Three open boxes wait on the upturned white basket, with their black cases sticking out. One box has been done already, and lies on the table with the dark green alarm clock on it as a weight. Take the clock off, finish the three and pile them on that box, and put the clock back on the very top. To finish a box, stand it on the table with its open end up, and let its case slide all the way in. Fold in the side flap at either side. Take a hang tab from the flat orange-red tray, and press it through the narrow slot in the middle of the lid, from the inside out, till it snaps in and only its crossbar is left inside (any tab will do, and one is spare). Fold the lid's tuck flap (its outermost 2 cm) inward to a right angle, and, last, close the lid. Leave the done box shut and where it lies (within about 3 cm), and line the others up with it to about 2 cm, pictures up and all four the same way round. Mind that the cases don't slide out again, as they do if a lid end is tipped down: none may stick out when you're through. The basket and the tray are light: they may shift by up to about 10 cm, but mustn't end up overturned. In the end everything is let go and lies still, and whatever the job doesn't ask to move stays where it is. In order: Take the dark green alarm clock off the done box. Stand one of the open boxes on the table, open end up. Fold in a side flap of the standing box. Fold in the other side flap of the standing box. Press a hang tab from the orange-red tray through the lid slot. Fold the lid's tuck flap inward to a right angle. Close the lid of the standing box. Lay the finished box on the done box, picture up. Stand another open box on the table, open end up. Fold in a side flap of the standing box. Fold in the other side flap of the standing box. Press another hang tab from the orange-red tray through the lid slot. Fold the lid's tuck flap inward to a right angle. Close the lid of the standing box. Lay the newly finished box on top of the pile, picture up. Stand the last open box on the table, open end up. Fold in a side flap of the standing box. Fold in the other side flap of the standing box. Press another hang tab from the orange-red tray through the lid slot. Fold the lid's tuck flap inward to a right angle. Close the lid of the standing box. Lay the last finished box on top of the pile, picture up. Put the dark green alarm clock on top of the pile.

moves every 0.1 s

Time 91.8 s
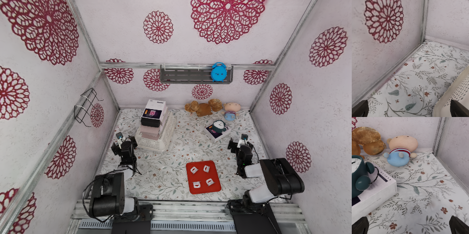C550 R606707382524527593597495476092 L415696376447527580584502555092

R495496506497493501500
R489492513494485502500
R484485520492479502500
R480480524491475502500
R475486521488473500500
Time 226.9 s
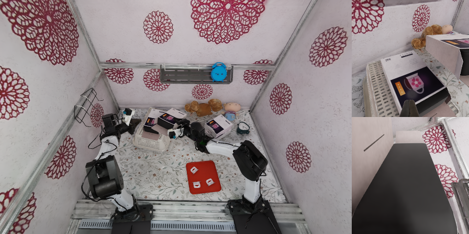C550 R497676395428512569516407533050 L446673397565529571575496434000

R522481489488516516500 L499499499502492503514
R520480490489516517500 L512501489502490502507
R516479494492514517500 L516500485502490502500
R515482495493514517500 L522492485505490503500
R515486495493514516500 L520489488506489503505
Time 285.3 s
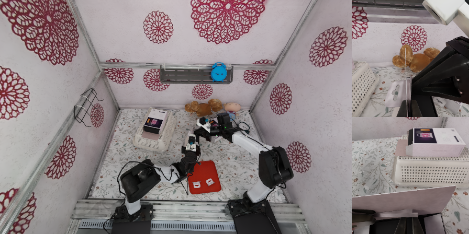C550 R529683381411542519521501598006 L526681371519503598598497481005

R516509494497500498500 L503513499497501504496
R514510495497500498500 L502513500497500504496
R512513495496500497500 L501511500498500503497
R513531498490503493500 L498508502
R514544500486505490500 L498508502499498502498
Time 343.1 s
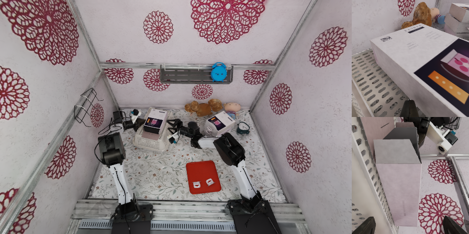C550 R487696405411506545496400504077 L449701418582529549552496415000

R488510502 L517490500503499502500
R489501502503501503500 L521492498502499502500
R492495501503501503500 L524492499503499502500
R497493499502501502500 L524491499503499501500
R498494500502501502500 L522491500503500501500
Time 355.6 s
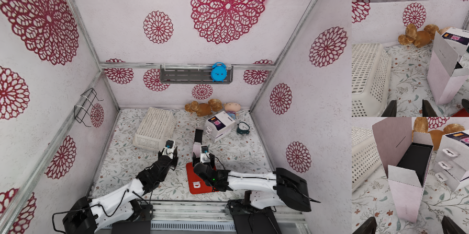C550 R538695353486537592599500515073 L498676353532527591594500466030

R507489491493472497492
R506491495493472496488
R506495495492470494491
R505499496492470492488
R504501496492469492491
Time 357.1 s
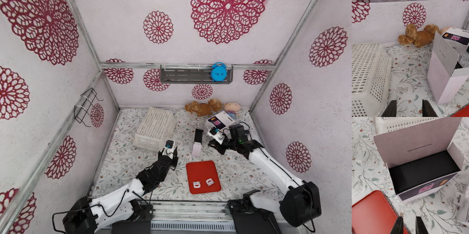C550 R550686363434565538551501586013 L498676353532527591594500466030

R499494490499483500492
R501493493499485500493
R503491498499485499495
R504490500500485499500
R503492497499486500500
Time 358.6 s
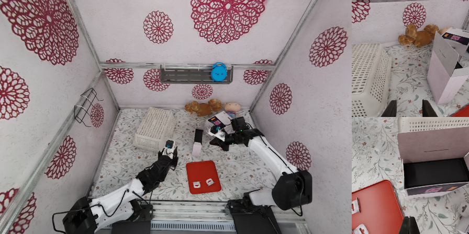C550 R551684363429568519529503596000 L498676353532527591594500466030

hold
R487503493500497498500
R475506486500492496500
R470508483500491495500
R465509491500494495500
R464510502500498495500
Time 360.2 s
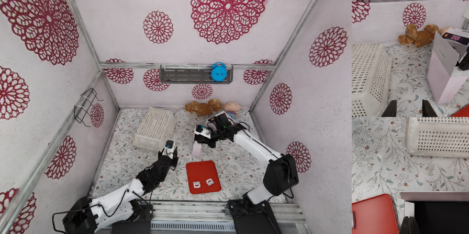C550 R534687367430571511518503598000 L498676353532527591594500466030

R500516511
R500514511
R499512510
R502496516
R504482522
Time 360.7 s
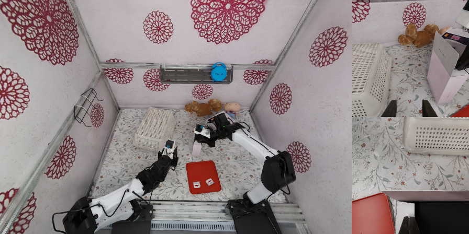C550 R535688370431571511518502598000 L498676353532527591594500466030

R507478533
R510483536
R509499523496499498500
R510507521494499497500
R509507522494498497500
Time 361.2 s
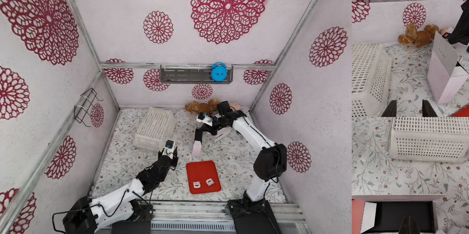C550 R538679384430570514519499598000 L498676353532527591594500466030

R508504532496498498500
R508506537497499499500
R506517530496499499500
R503525523495499499500
R499526506495499499500
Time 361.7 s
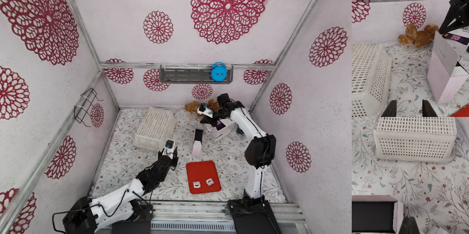C550 R540681399430571514519500598000 L498676353532527591594500466030

R496523495496499499500
R496518489497499499500
R496514488
R496506489
R495501489
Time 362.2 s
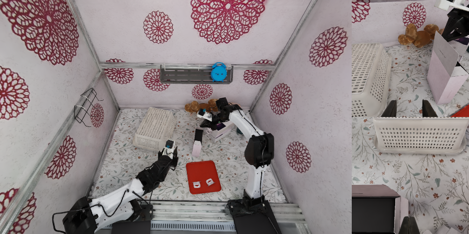C550 R541688396431572510519505598000 L498676353532527591594500466030

R493501489503500500500
R493503489
R494504492
R495504493
R496504494
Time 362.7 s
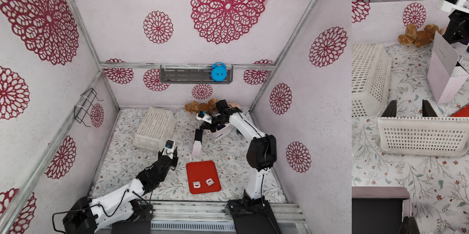C550 R540689393431571511518503598000 L498676353532527591594500466030

R496505493
R496506492
R496507492
R496507493
R496505495
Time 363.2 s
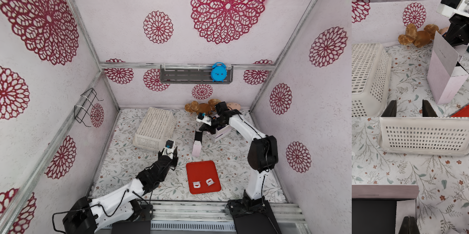C550 R539690391430571511518503598000 L498676353532527591594500466030

R497503497
R498502497
R498502497
R499502497
hold
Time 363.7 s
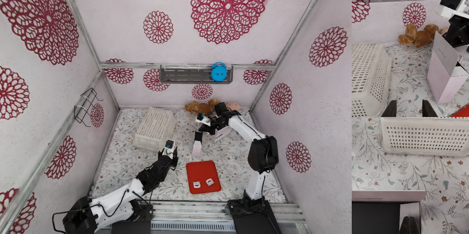C550 R538691390431571511518502598000 L498676353532527591594500466030

R501502500
R501502501
hold
hold
hold
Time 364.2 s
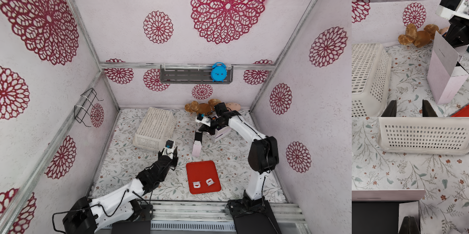C550 R539691390431572512519502598000 L498676353532527591594500466030

hold
R505486499
R509472498
R518466488500499501508
R524466477501499501508
R526476472500499501507
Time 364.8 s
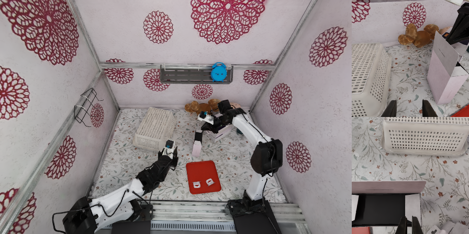C550 R543682387432572514520500598005 L498676353532527591594500466030

R526487465498498501510
R524498462497498501510
R526504459496498501506
R520502468497498502500
R516501469499502503507
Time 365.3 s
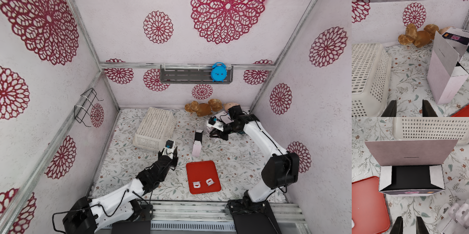C550 R553681374433573514521501598016 L498676353532527591594500466030

R513505466499505503507
R510506471499506503500
R507505477500512503506
R505510482501517502506
R505519479500523501509
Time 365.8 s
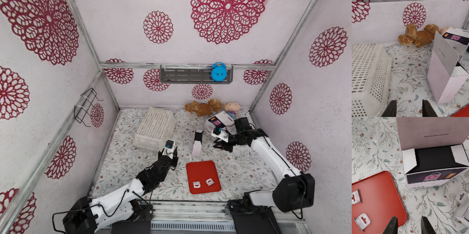C550 R557685359434572521533502594027 L498676353532527591594500466030

R502519481500527501506
R500518485501530501508
R501518489501532501505
R502518490501534501508
R504517491501535501506
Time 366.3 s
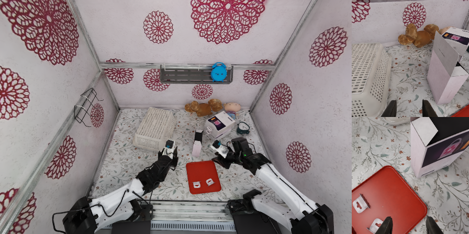C550 R556695345444573539559501581039 L498676353532527591594500466030

R505517491502535501508
R506517492502536501505
R507518492502534502505
R508518491502532502500
R508518490503528502500
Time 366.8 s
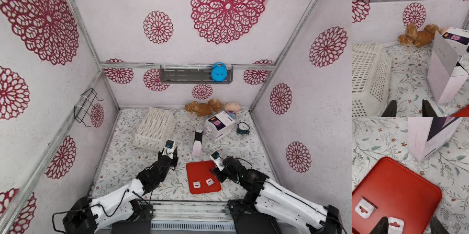C550 R554704334458574553579501562047 L498676353532527591594500466030

R507518487503525501500
R506520484503520501500
R507521483503517501500
R509515491503515501500
R508514494504513500506
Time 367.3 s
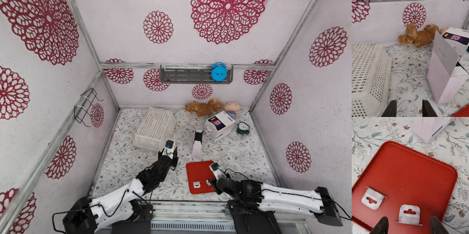C550 R553712323463573557585502553048 L498676353532527591594500466030

R506513496504511500506
R505515494504509499500
R504513496503508500500
R503505502504507501500
R503505505504507501514
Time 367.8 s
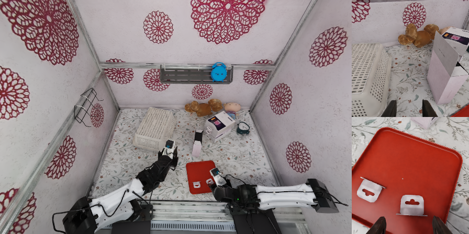C550 R554718319466574559587501549055 L498676353532527591594500466030

R501505507504505501514
R501507506504504500507
R500506506504503500500
R499505506504503500500
R499505505504503500500
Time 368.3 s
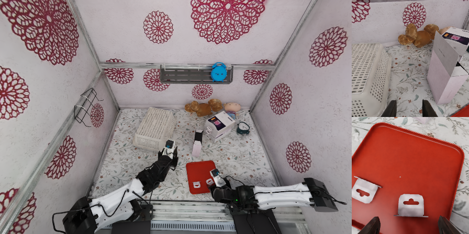C550 R554722319468574559588501547066 L498676353532527591594500466030

R500504505504502500500
R500501505505502500500
R500498506505502501500
R500497506505502500500
R501497507504503500500
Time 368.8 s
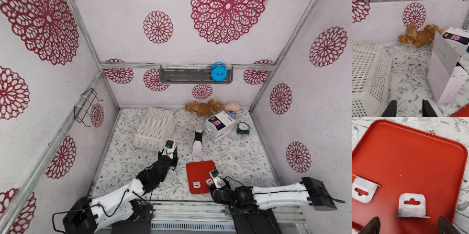C550 R554723319467573560588501547066 L498676353532527591594500466030

R501498507504503499500
R501497505503502500500
R501498504
R500498503
hold
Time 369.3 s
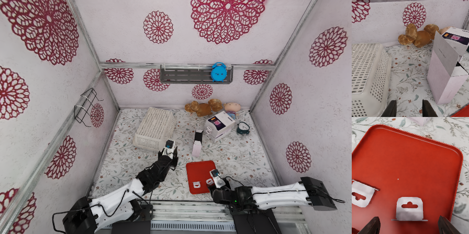C550 R554723320468571562589500546066 L498676353532527591594500466030

hold
hold
hold
R501505500
R501510499
R501513499500501499495
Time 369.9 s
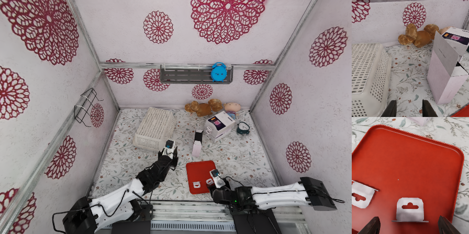C550 R554724320468571563589500545065 L498676353532527591594500466030

R501514499500501499495
R500510500
R499508500
R497506499500500503500
R497507499
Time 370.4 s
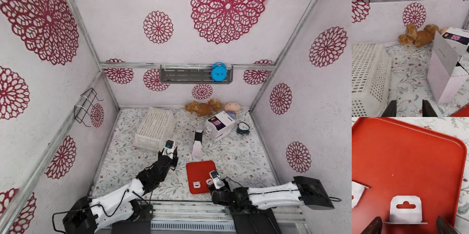C550 R555728320470572563590498545061 L498676353532527591594500466030

R498508499
R498505499
R498503499
R498500499
hold
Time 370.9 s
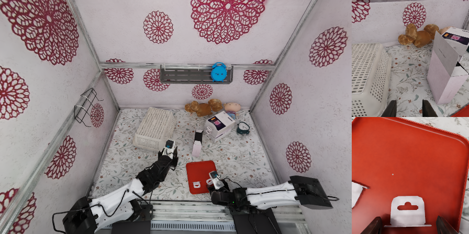C550 R555730320470571563590498544061 L498676353532527591594500466030

hold
hold
hold
hold
hold
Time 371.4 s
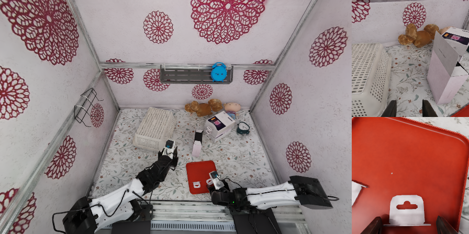C550 R555730320470572563590498544061 L498676353532527591594500466030

hold
R499501498 L514504499503498499508
R499502498500498500500 L528508499505496498508
R499502498 L529508499506495497500
L530505501508492495507
